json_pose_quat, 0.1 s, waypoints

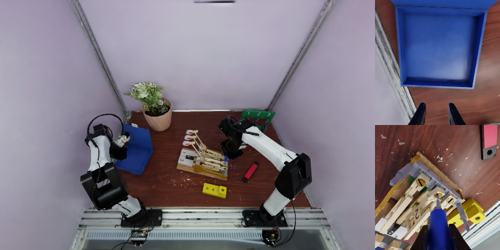R 266 -140 152, -1 3 -100, -88 -47 0, 23. L 276 437 142, 19 -6 -98, -29 -96 0, 24. Camera -123 67 884, 64 1 -77, 0 -100 -1
{"right": {"position": [0.266, -0.140, 0.152], "rotation": [0.009, -0.857, 0.516, 0.013], "gripper": 0.023}, "left": {"position": [0.276, 0.437, 0.142], "rotation": [0.014, 0.984, -0.148, 0.099], "gripper": 0.024}}

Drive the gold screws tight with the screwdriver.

{"right": {"position": [0.264, -0.148, 0.173], "rotation": [0.030, -0.846, 0.532, -0.001], "gripper": 0.012}, "left": {"rotation": [0.014, 0.983, -0.152, 0.099]}}
